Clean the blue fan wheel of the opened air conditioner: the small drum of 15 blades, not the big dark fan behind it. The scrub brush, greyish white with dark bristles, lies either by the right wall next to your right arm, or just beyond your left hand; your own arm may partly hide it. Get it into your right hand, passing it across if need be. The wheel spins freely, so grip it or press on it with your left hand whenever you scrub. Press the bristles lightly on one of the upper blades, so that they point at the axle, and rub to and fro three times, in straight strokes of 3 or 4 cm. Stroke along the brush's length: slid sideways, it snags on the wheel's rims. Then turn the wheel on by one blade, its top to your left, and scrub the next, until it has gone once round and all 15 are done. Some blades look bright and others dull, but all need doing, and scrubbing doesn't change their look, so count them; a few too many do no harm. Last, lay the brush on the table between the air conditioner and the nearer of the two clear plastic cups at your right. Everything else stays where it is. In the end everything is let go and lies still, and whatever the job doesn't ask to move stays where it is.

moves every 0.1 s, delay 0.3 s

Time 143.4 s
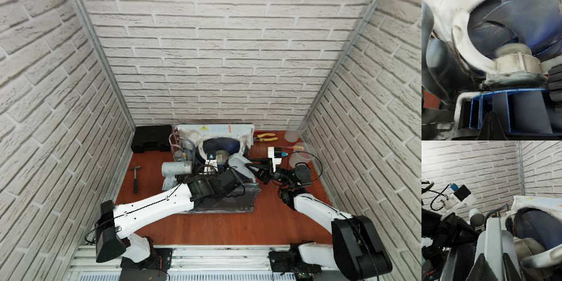C549 R538641345406485530527520594016 L502655342499560580600500500000

R498498495499496499490 L501500501502499501500
R498497496500496500490 L500497504504498501500
R498496496500497500490 L499495505506497501500
R498496495501497500490 L498492507507496501500
R498496496501497500490 L497490508509495501500
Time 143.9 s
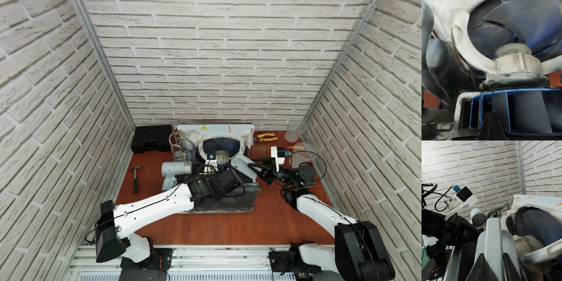C549 R539641344405486529526522594016 L502655342499560580600500500000

R499496496501497500490 L496488510510494501500
R499496497 L494485511512493501500
R500496498 L494485512512493501500
R500498499 L494486511511493501500
L494486511510493501500
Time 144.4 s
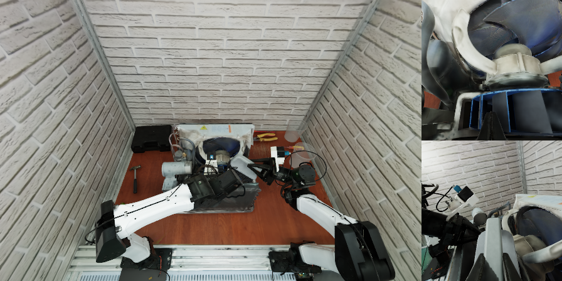C549 R539640344405486528524522594016 L502655342499559581600501501000

L494486510509494501500
L494486510509494500500
L495486509509494500500
L494486509509494500500
L494487508508495501500
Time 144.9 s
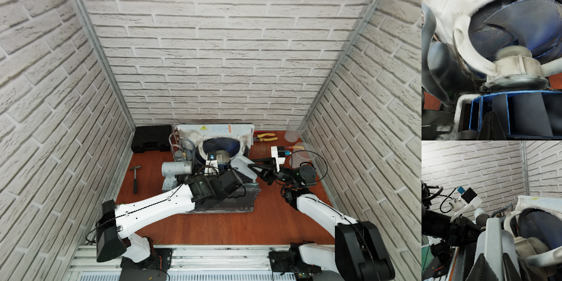C549 R539639343404485526523521595016 L502655343498557582600501502000

L494487506507496501500
L493488505506496501500
L493488504505497501500
L494490503504497500500
L495492502503498500500
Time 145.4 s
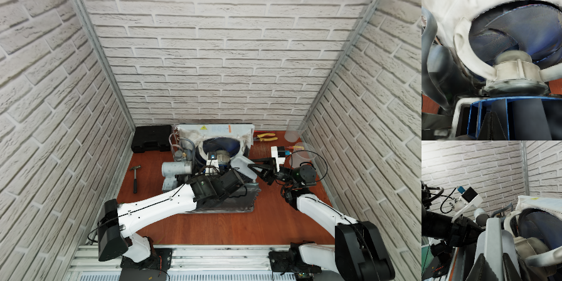C549 R539639343404485526523521595016 L502654345496554584600501504000

L497493501
L498494500
L499495500
L499497499
L499498499
